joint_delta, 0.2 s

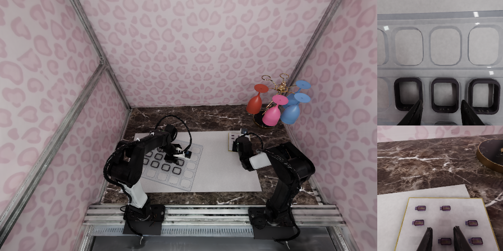R joints 20 106 32 42 23 13, 413 -219 39, 87 -9 -49, -10 -99 1, 27. L joints -18 101 61 -46 20 87, 277 153 39, -7 -34 -94, -96 27 -3, 48. Camera -117 36 887, 60 6 -79, 4 -100 -5

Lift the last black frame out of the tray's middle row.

R503504485518510501503 L500500500500501500500
